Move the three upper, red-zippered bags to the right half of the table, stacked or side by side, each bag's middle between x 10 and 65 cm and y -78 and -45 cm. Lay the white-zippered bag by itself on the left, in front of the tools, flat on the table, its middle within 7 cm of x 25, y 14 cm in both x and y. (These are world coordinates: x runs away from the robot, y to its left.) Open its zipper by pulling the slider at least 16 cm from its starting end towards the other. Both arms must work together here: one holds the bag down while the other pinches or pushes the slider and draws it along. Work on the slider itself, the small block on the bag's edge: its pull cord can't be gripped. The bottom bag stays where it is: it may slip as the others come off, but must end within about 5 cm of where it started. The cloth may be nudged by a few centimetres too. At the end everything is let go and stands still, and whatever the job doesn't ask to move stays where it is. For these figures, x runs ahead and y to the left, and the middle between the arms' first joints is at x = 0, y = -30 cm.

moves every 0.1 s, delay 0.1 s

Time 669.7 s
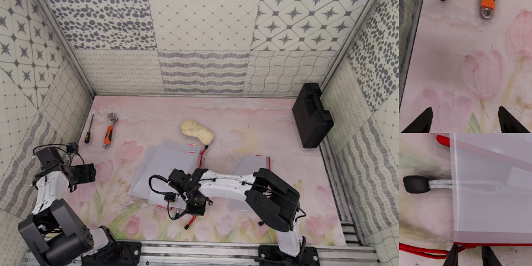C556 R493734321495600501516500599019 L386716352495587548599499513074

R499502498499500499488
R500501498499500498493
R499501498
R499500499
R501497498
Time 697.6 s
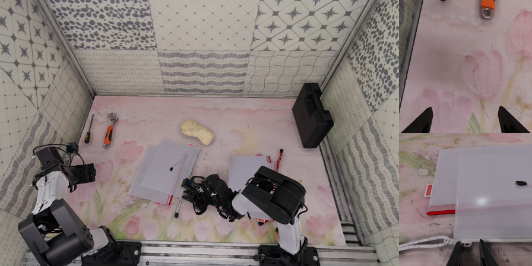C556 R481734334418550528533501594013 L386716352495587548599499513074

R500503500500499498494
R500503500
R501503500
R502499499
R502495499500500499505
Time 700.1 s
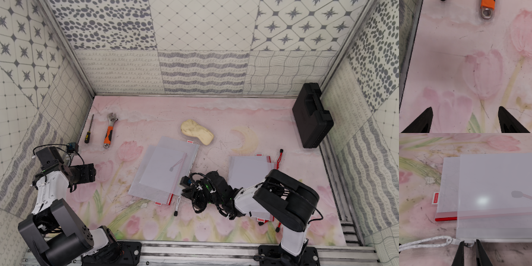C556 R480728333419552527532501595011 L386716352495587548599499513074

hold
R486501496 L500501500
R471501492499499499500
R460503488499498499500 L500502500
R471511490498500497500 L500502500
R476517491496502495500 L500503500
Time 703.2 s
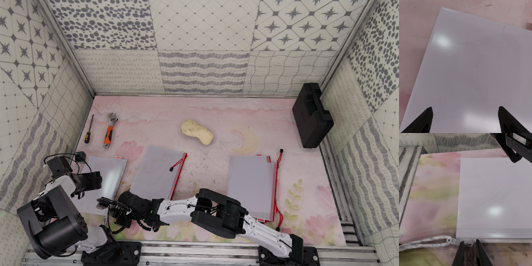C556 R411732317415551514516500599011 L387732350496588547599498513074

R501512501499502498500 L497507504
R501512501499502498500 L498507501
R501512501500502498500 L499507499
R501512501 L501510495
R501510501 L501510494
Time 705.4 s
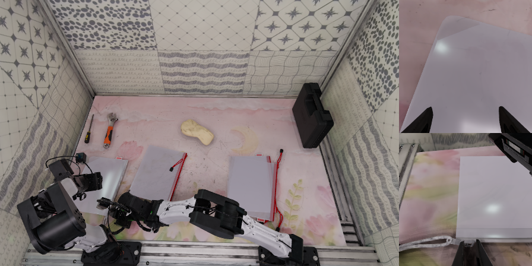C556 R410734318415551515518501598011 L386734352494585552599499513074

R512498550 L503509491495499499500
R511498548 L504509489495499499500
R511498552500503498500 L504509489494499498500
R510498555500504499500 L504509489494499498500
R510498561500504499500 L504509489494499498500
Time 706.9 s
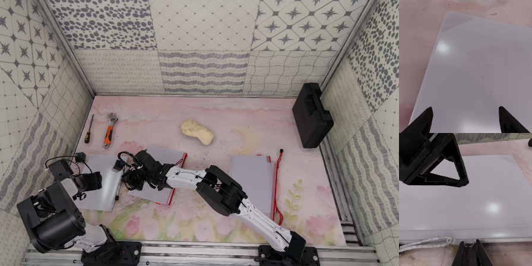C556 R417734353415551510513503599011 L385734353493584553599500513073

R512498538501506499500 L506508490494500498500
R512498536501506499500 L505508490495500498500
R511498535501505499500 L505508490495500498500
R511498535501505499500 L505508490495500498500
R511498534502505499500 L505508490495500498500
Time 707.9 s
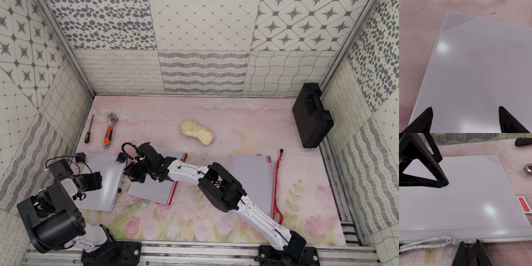C556 R418734360415551510514504599011 L385734353493584553599500513073

R510498525502505499500 L505508490495500498500
R510498523501505499500 L505508490495500499500
R508498519501505499500 L504508490495500499500
R506498513501504499500 L504508490495499499500
R503498507 L503508490494499499500
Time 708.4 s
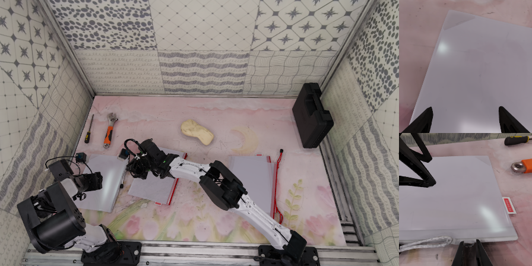C556 R420734365415551513517502599011 L386734353495584553599499511073

R501498502 L502508490495498499500
R500498499 L502508490495498499500
R500498499 L502508491495498499500
R500499499 L502508491495498499500
R500498499 L502508491495498499500
R500498499 L502508491495498499500
L502508491495498499500
R500499499 L502508490495498499500
L502508491495498499500
L502508491495498499500
R500499499500500500514 L502508491495498499500
R500498498500500500510 L502508491495498499500
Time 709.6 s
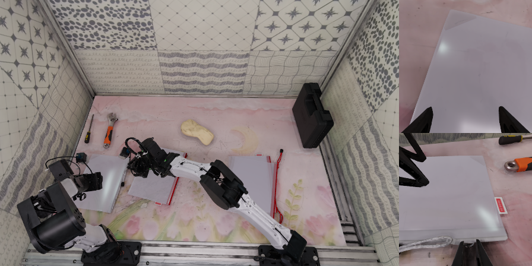C556 R421734367416552516519501598015 L386735353494585553599500511073

R501495497499499500512 L501503496495498499500
R500492491498497500505 L501498501495497498500
R503477488498496501506 L501484501496497497500
R505462485498495502500 L501469500497497497500
R513444482498494503500 L501450502500497498500
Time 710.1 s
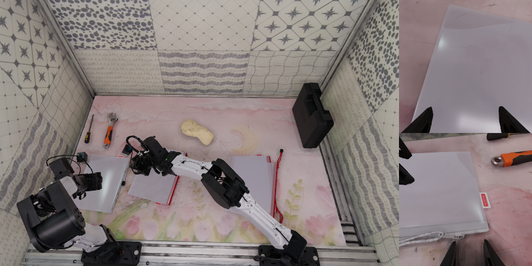C556 R426734370420556521526500597029 L386735350494589545599501512073

R516426480500492506500 L500431508505498499500
R504429479501491509500 L495436518510499502500
R490438481503490512500 L495452520511499502500
R481458480502489511500 L498471518510500501500
R481477477501489509500 L497475519510500501500
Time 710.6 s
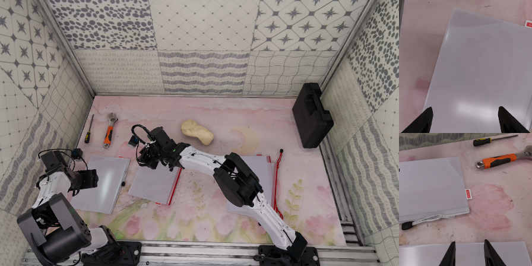C556 R434720371422558523529501596029 L387724346496592538599499513073

R481479477500489508500 L494473524513500502500
R480478477501489509500 L492472526514499503500
R482479481501489509500 L492473525514500503500
R484479483501490508500 L494478520512500503500
R488482487500493507500 L496485514508500502500
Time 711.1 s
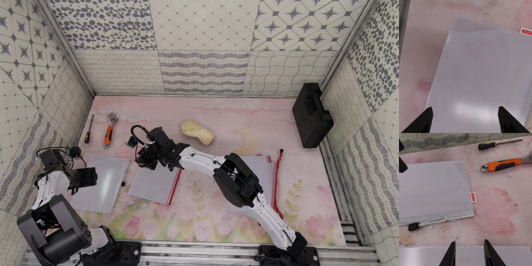C556 R432719367419556519523501597029 L386719350494589545599499514073

R492485493500496505500 L498493508504500501500
R496488498500498503500 L500498504
R498491501
R499493502
R501497502
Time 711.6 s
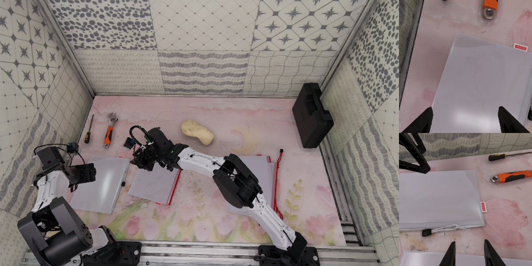C556 R429715366416552515519502598029 L386717352494587548599499514073

R502500501
R502501501
R502501501
R502501501
R502500501 L499501499
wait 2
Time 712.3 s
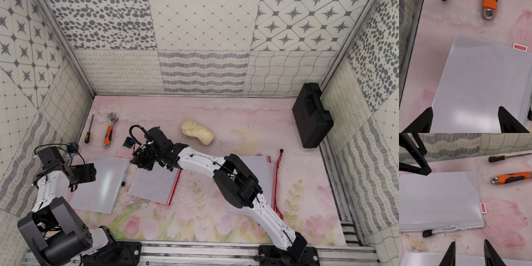C556 R429715365416552515519502598029 L386717352494587548599499514073

hold
R501502501
hold
hold
L500502499
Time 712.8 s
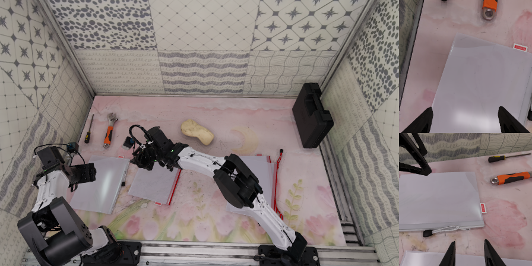C556 R430715365416552515519502598029 L386717352494587548599499514073

L500502498
L500502498
hold
hold
hold
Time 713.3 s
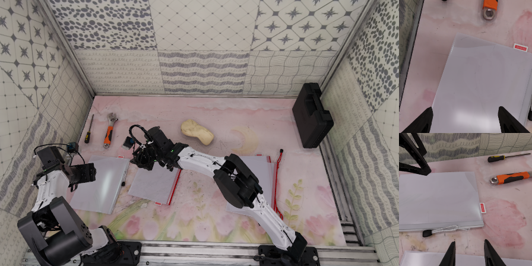C556 R430715366416552516519502598029 L386717352494587548599499514073

hold
hold
hold
hold
hold
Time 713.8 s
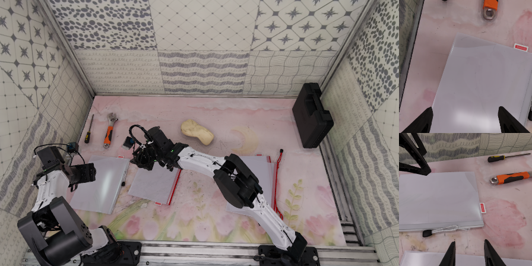C556 R430715366416552516519502598029 L386717352494587548599499514073

done
